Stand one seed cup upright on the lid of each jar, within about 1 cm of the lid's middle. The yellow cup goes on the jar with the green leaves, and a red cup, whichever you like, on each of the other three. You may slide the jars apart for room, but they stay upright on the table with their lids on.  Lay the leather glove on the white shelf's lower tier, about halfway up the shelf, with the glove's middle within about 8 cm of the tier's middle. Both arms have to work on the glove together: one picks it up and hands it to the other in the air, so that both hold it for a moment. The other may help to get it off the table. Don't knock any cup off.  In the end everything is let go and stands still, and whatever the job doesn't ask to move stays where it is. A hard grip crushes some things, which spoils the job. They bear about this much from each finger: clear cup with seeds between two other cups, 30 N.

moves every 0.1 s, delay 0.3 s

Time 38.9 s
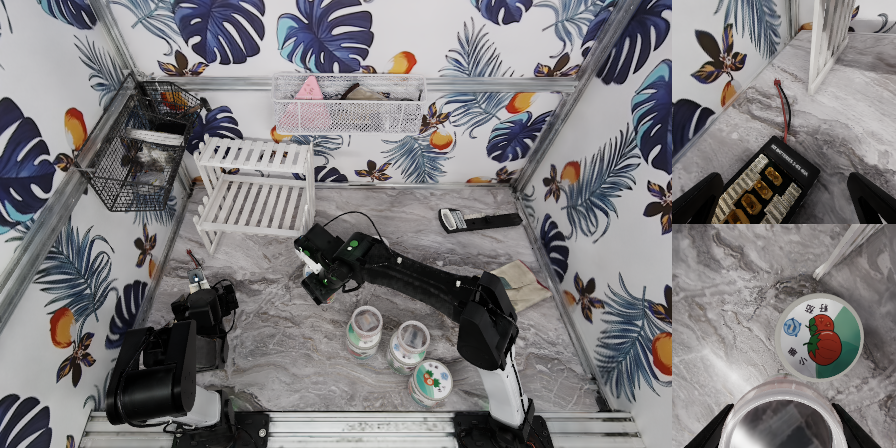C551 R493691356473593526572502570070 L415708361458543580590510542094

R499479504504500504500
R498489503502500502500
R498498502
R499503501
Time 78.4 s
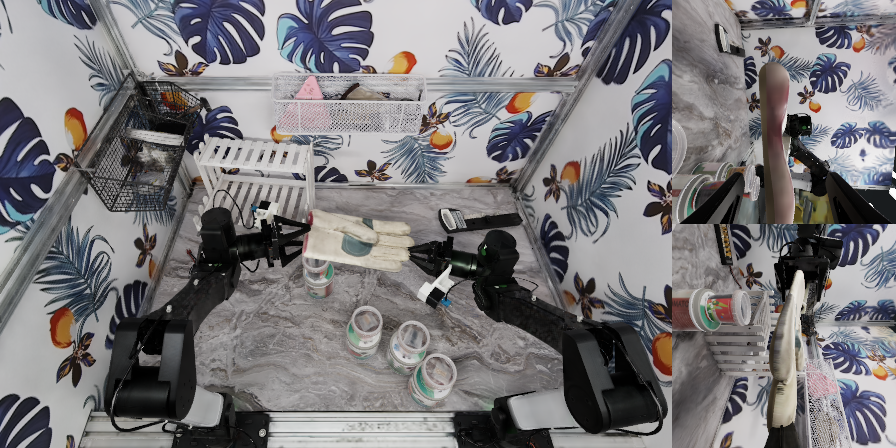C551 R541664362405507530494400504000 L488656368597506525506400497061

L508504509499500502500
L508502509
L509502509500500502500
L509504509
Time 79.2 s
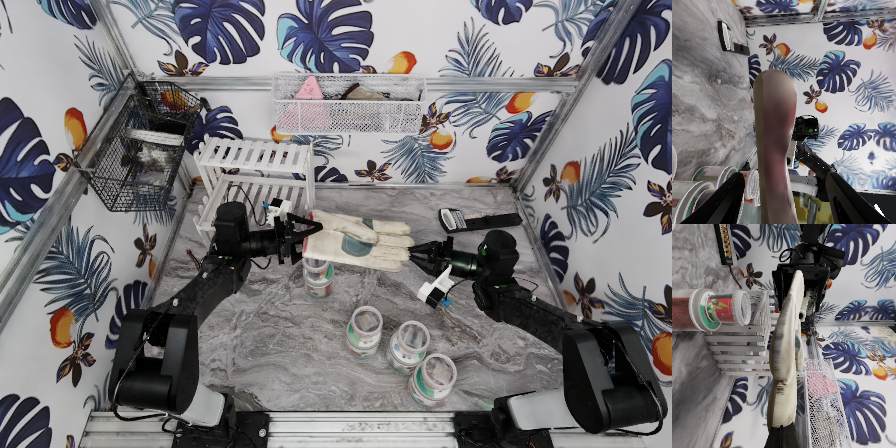C551 R541664362405507530494400504000 L493658369597509524510400498060

L502501507500500500484
L502502507500500500484
L501502506500500500484
L501499503500500500484
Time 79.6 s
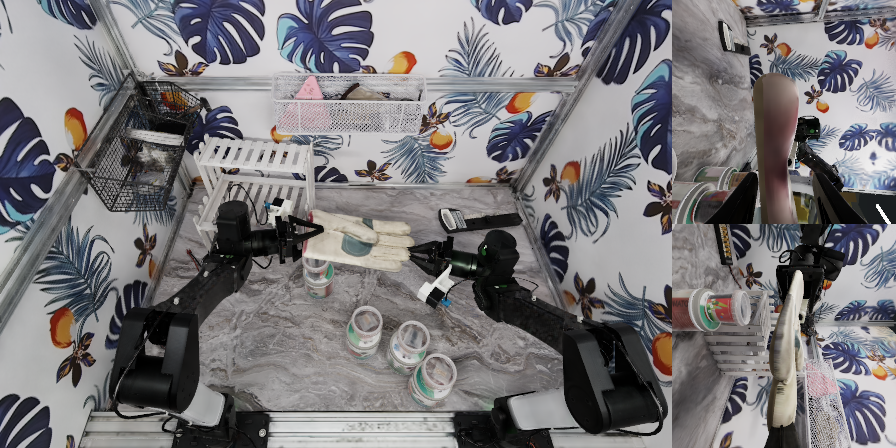C551 R541663362405507530494400504000 L493658370597509524510401497037

L501497501501500500485
L500499500500500500488
L500499500500500500490
L500499500500500500492
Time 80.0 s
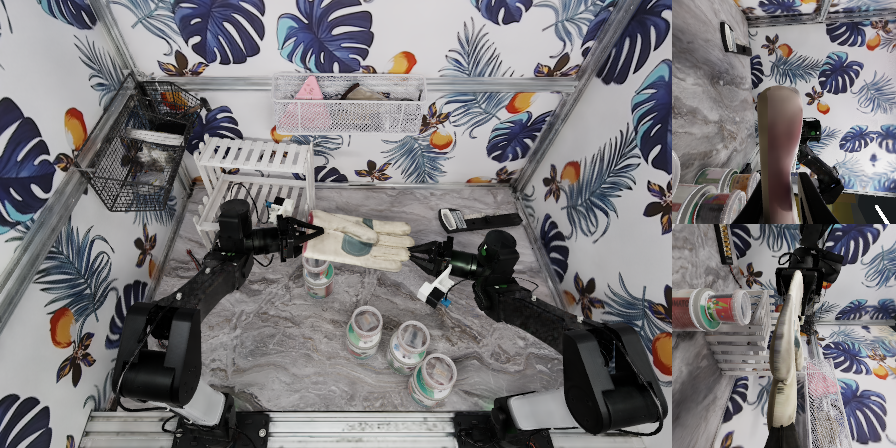C551 R541663362405507531494400504000 L494659371597510523511401498014

L500499500500500500495
L500499500501500500495
hold
hold
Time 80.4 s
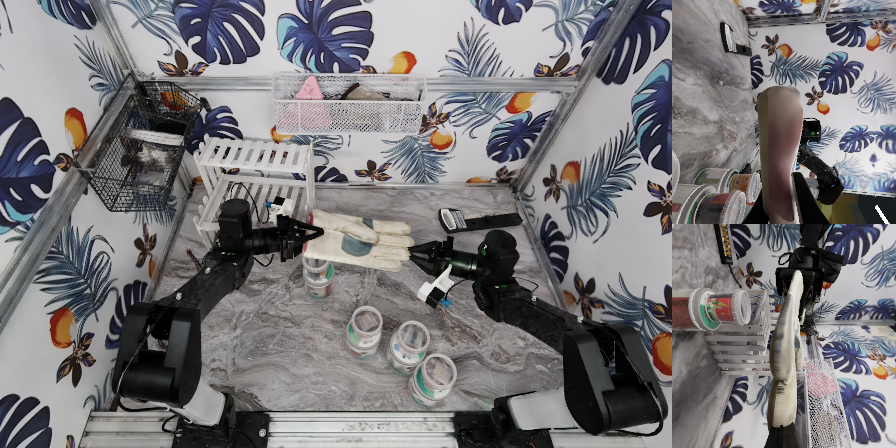C551 R541663362405507531494400504000 L494658371597510523510401498010

hold
hold
R501501501500500500536
R500501501500500500536
R500501501499500500524
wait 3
R508502498
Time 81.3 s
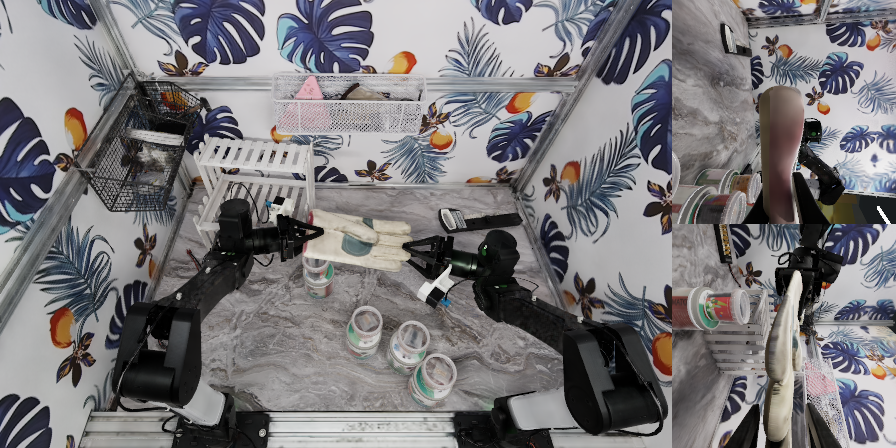C551 R541663362405506531494400503035 L494658372597510524511401498010

R516502496
R529504491 L492499497499499499491
R538505485 L483499494499497499491
R535509481 L480500492498496499491
R527510481498497500500 L470501489496490498491
R521511482498496500500 L465500487494486497491
R513511485497496500500 L462501488493480497491
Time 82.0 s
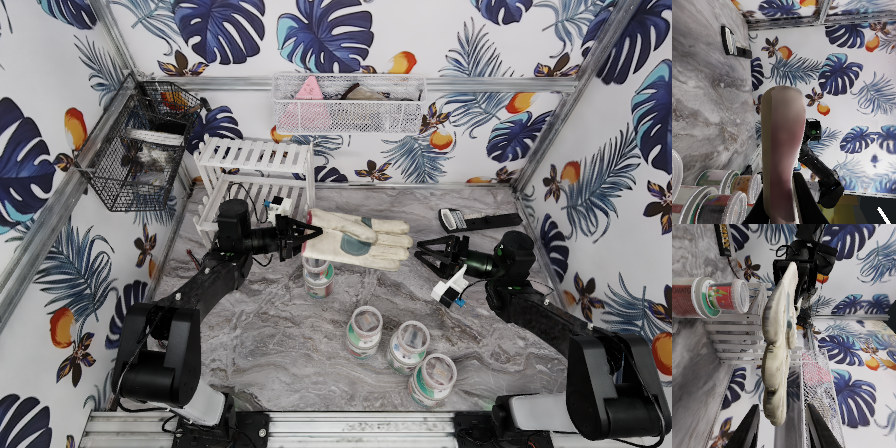C551 R552662362406506534495400502035 L491659372596510527511401498010

R506509488498497500500 L463501492493476497491
R501508491498497500500 L464502495493474497491
R500509493498498500500 L462504497493473496492
R500508494 L458505498494472497492
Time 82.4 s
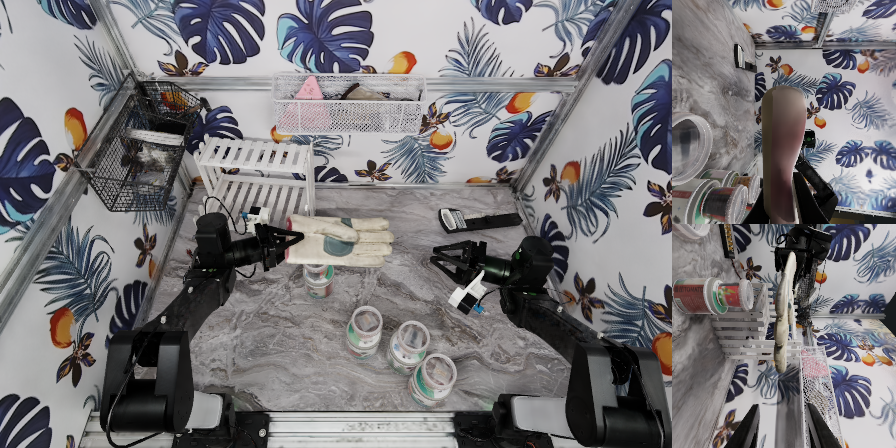C551 R558662359406505533495400502035 L481659368591510539509400503010

R501508495 L456506497496471497492
R501507496 L455506495497471498492
R501504498 L453508494497471497492
R500502499 L452510496498471498492
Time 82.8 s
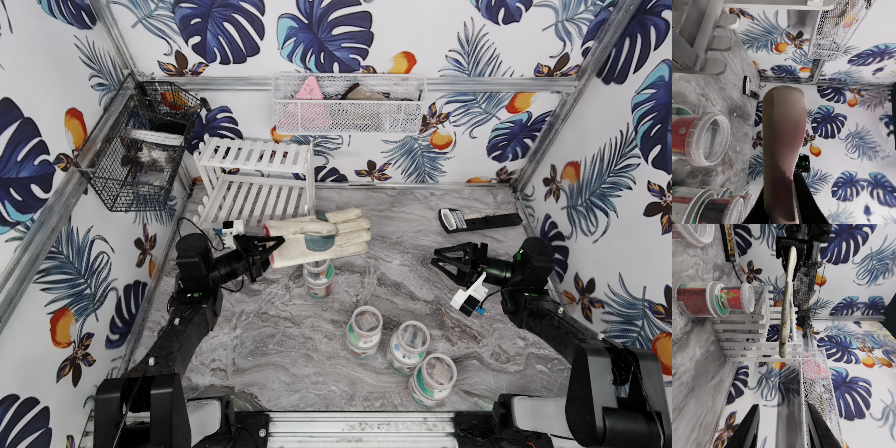C551 R558663358405505531495400503035 L469659366576509564505401509010

L451513497498471498492
L452515500498471498492
L453515502500471498492
L457516508501470499492
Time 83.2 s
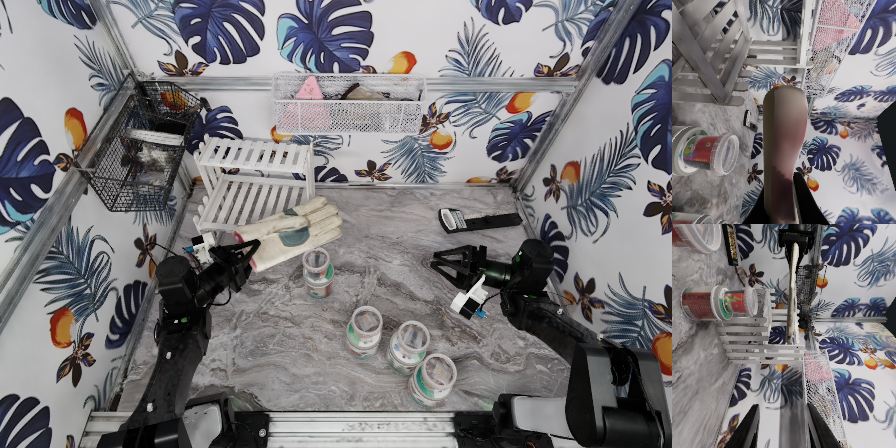C551 R558664357405506530495400503035 L457659363559507580503400507010

L460515513503470500492
L466514522505469501492
L471515530506469501492
L480516535507470501492
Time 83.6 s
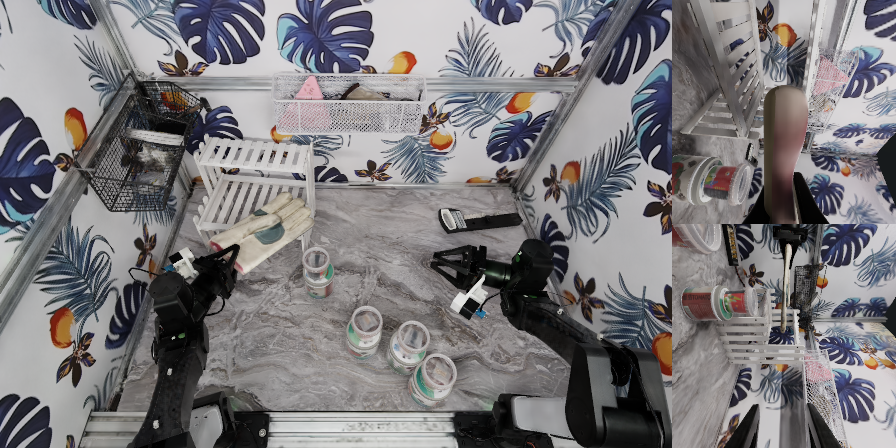C551 R558664357405506530495400504035 L445664364536508593500400509010

L483511537508471501492
L485503534510472501492
L487493531512475500492
L488483529514478500492
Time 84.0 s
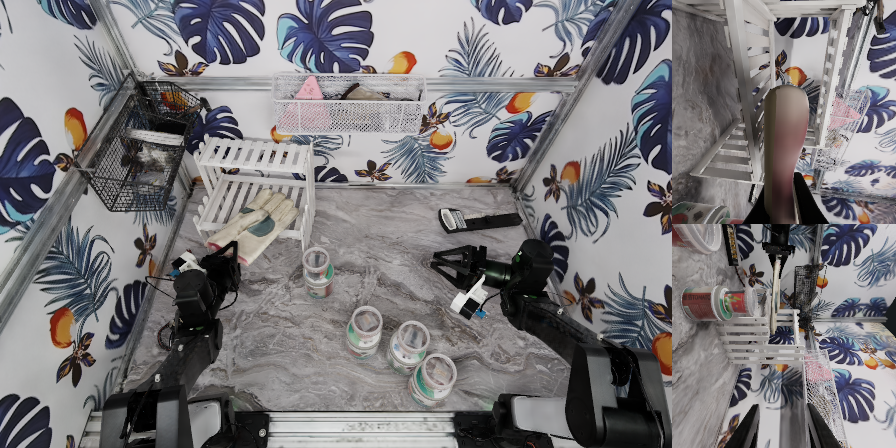C551 R558664357405506530495400504035 L442674374513511598501401511010

L490480525513481499492
L491484518511485498492
L491491510508489498492
L491497503506492498492
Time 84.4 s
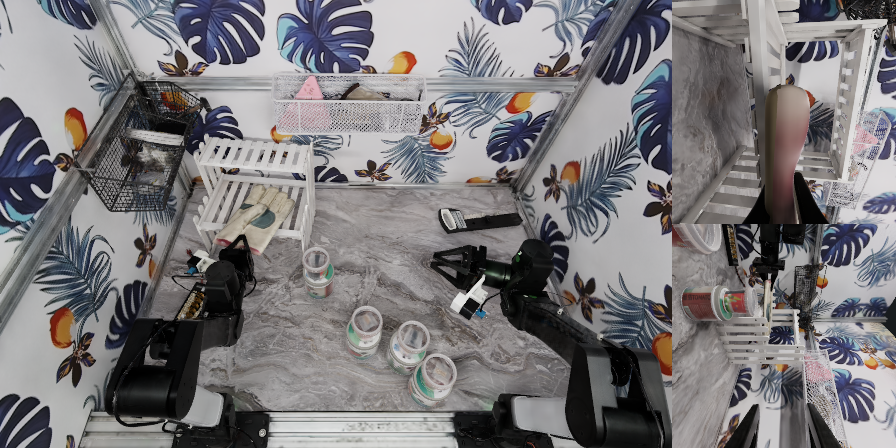C551 R558664357405506530495400504035 L443680385493509599502400509010

L492501500505494498492
L494500499504496498492
L495502498504497498492
L496503498503498498492
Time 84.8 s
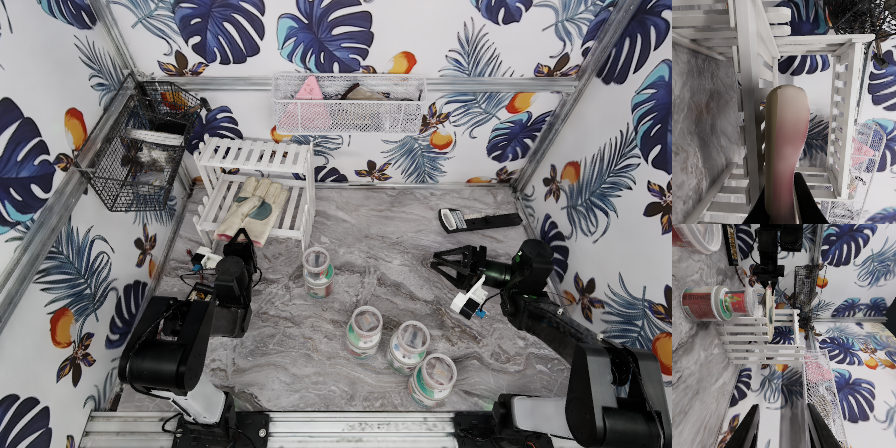C551 R558664357405506530495400504035 L442680388486505599502400505010

L496507497502498498492
L496508497
L496506496
L496504495
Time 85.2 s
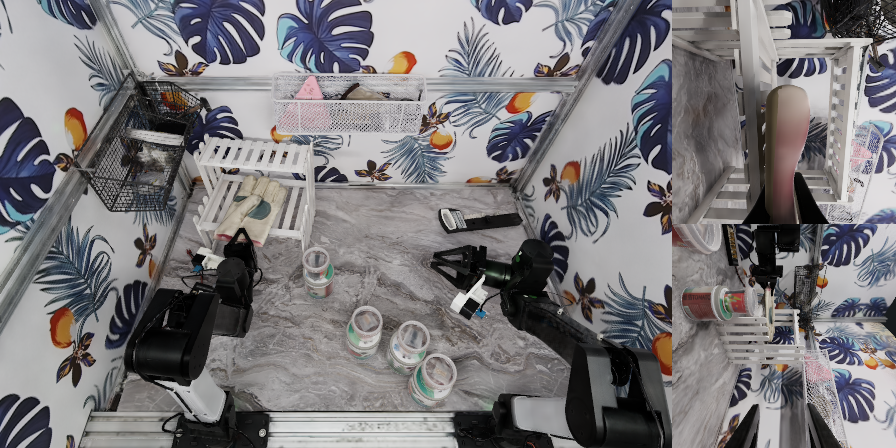C551 R558664357405506530495400504035 L442681389486503599502400503010

L496502495
L496503495
L496504495
L497503496
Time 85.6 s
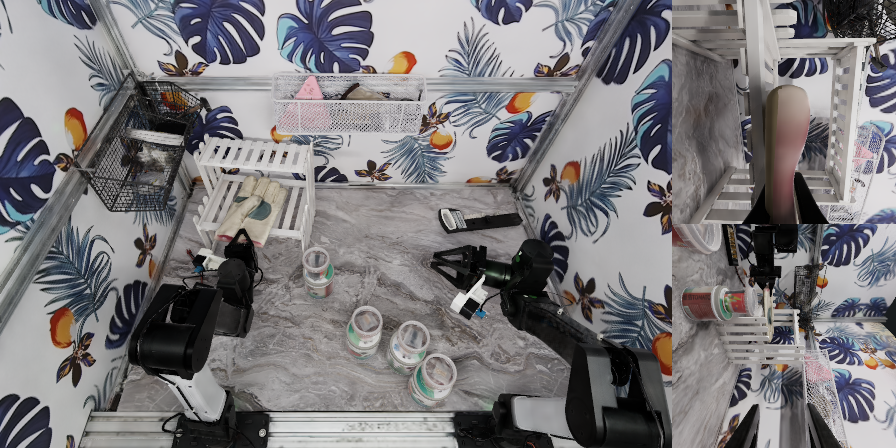C551 R558664357405506530495400504035 L442682389486502599501400502010

L497502498
L498501499
hold
hold
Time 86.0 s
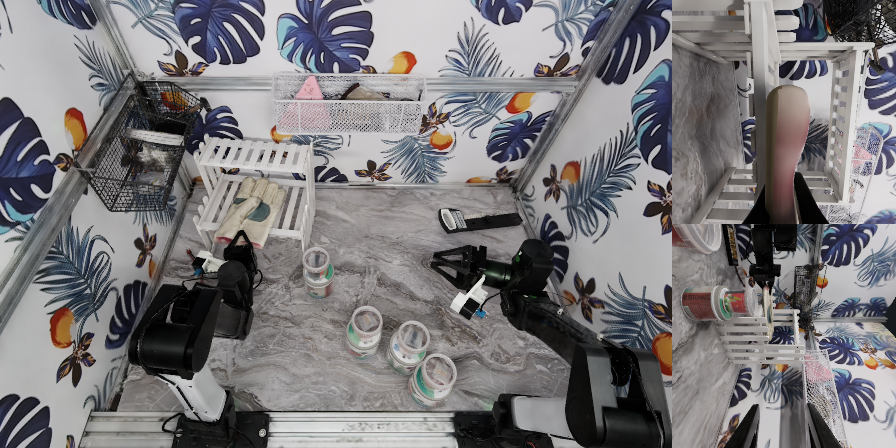C551 R558664357405506530495400504035 L441682388484502599500400502010

hold
hold
hold
L501501500500500501538
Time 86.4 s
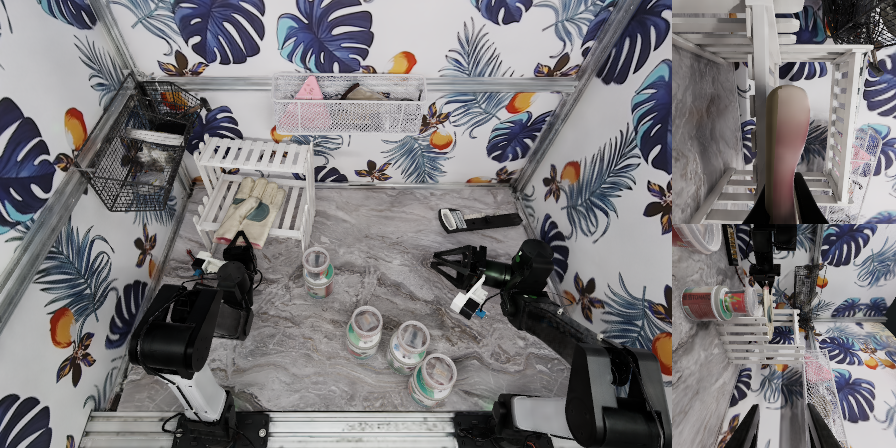C551 R558664357405506530495400504035 L441682388484502599500400502010

L501501500500500501538
L500501500500500501528
L500503500
L500505500
L500505500
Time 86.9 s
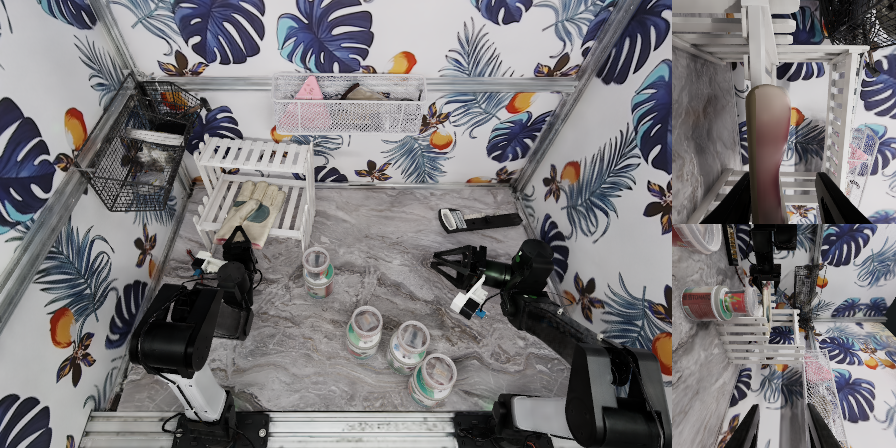C551 R558664357405506530495400504035 L441681388484500599500400500046

L500505500
L501504492
L503503484
L504501475
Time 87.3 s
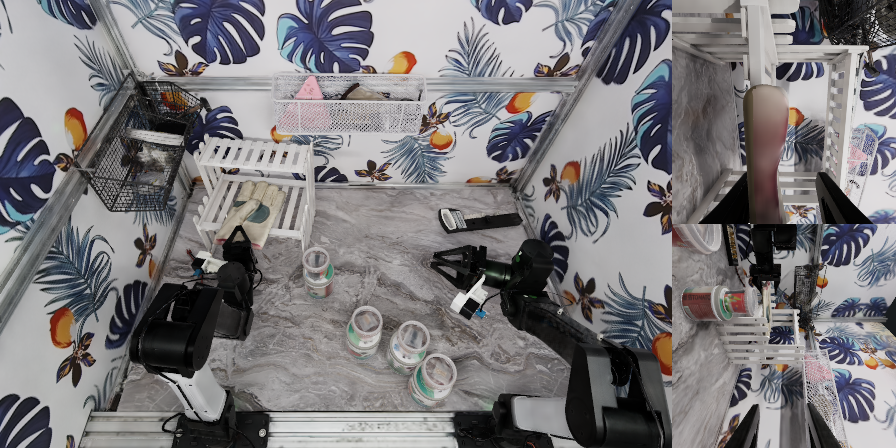C551 R558664357405506530495400504035 L441682388484500599500400500046

L506492473
L505486476504500499500
L503486480504499499500
L502488484504499499500
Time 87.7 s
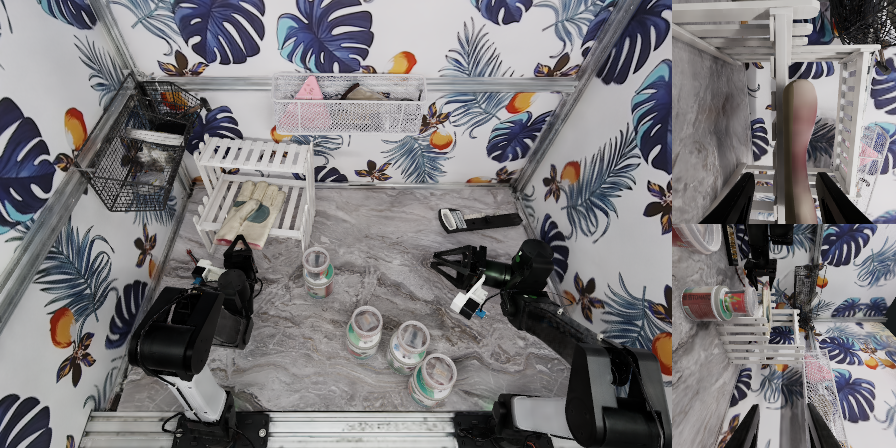C551 R558664357405506530495400504035 L442686381484505599501400505046

L501490489503499499500
L501492491
L502491492503500499500
L502492490
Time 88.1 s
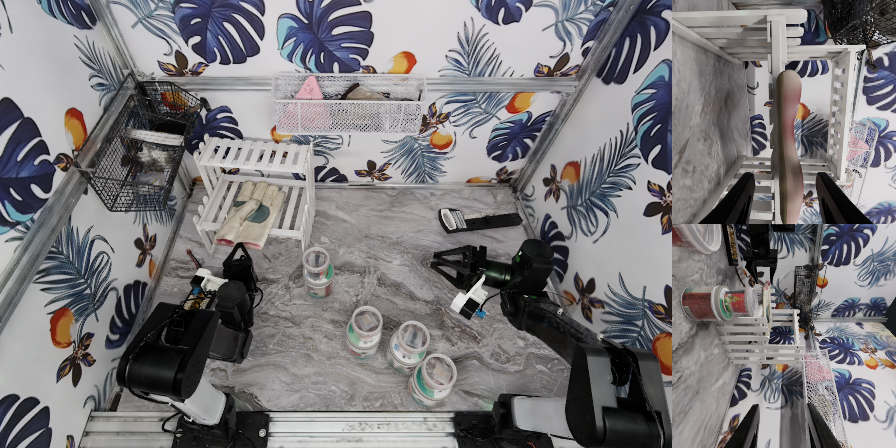C551 R558664357405506530495400504035 L443685376484504599501400504046

L502492490
L502491490
L502491493
L502492495
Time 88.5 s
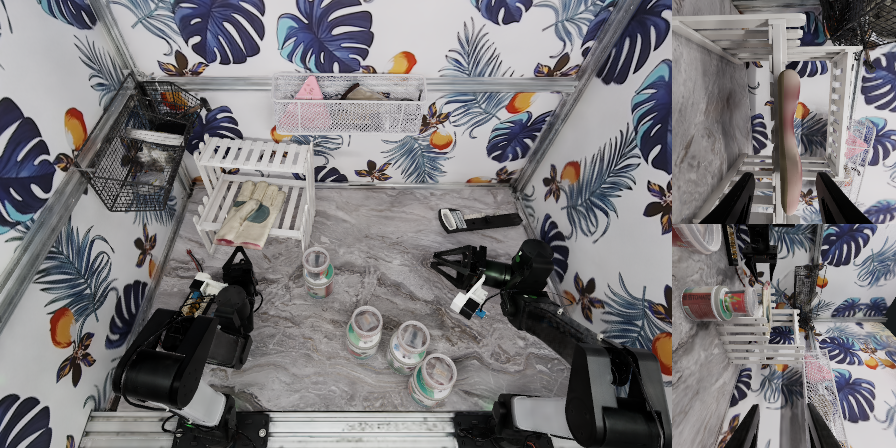C551 R558664357405506530495400504035 L443684373484504599501400504046

L501494498
L501495498
L501495499
L501494499
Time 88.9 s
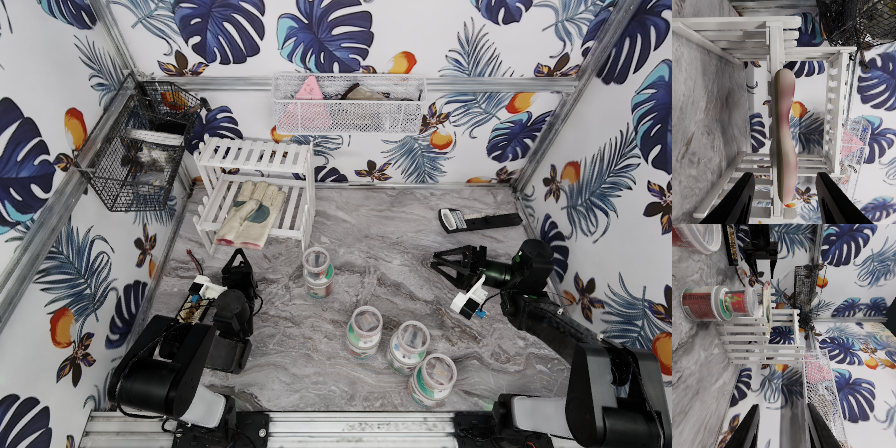C551 R558664357405506530495400504035 L443684371484503599501400503046

L501495499
L501496499
hold
hold
L500502500
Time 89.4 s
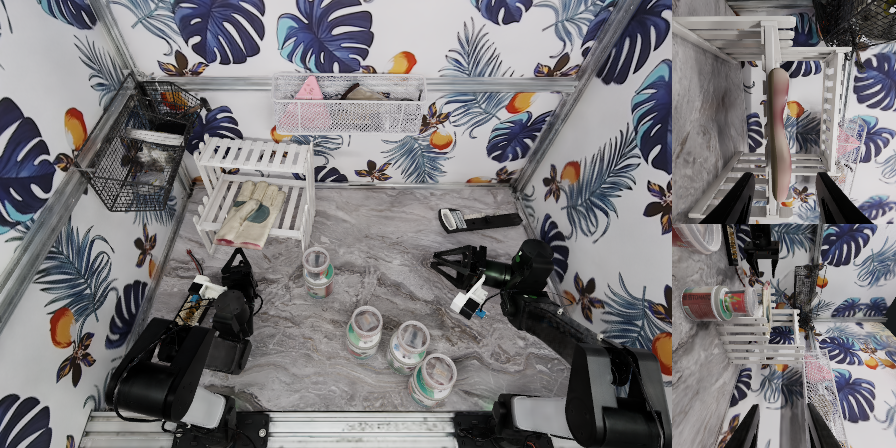C551 R558664357405506530495400504035 L443682371484501599501400501046

L500502500
hold
hold
hold
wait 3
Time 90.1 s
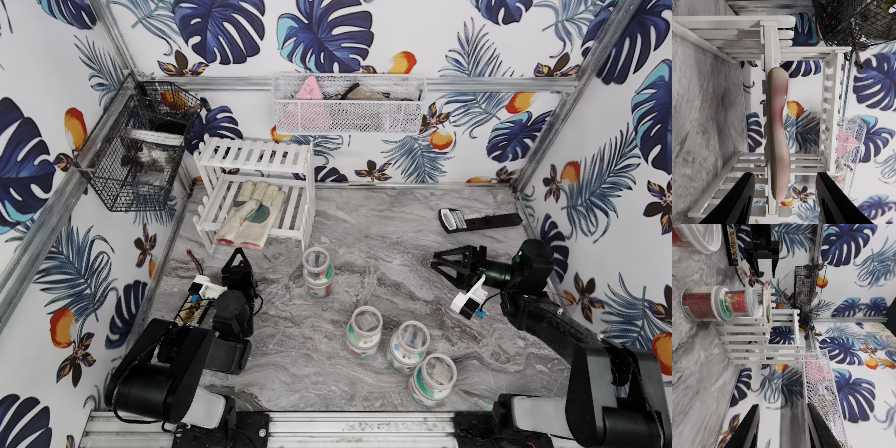C551 R558664357405506530495400504035 L444682371484501599500400501046

hold
hold
hold
hold
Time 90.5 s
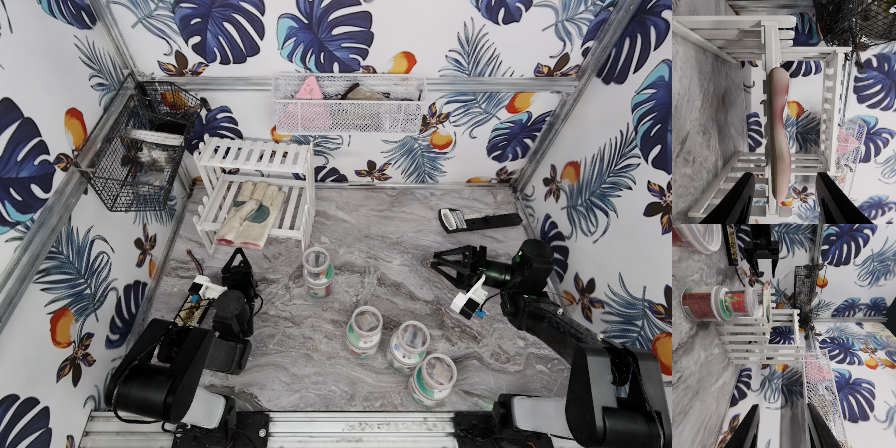C551 R558664357405506530495400504035 L444682371484501599500400501046

hold
hold
hold
hold
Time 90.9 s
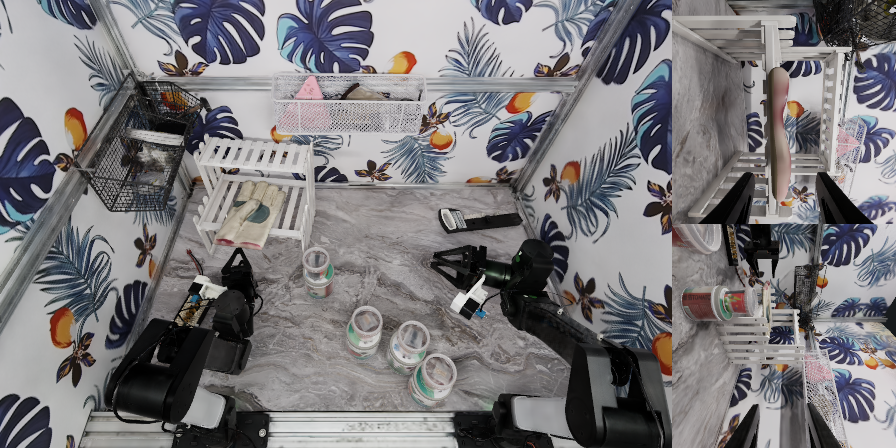C551 R558664357405506530495400504035 L444682371484501599500400501046

hold
hold
hold
hold
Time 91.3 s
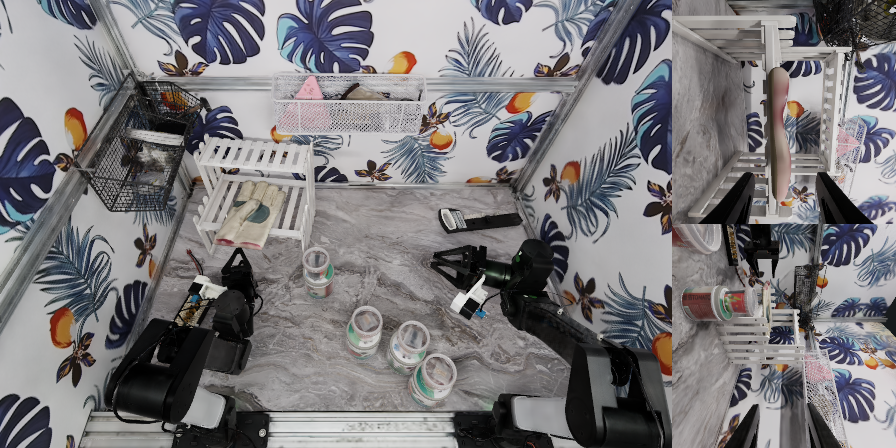C551 R558664357405506530495400504035 L444682371484501599500400501046

done
